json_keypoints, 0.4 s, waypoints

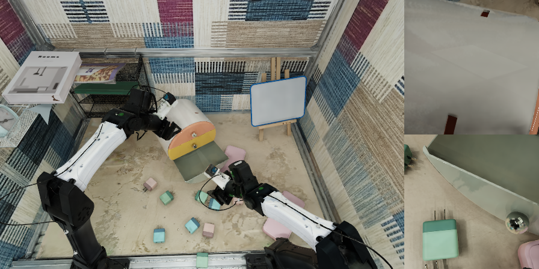R 258 -106 108, 45 57 -69, 82 -57 6, 68. L 444 56 265, 50 -54 -68, -72 -70 2, 79. Camera -112 -45 889, 63 -2 -78, -3 -100 0
{"right": {"points": [204.5, -174.5, 190.8, 221.6, -80.7, 105.6, 294.2, -130.6, 110.9]}, "left": {"points": [384.3, 120.6, 346.8, 409.1, 21.8, 266.5, 479.8, 90.7, 264.2]}}

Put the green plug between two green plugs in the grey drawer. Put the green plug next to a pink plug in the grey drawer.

{"right": {"points": [196.3, -162.3, 177.0, 193.3, -74.5, 83.8, 271.5, -117.8, 83.3]}, "left": {"points": [301.3, 124.4, 382.7, 263.0, 46.0, 286.4, 362.3, 58.4, 288.8]}}
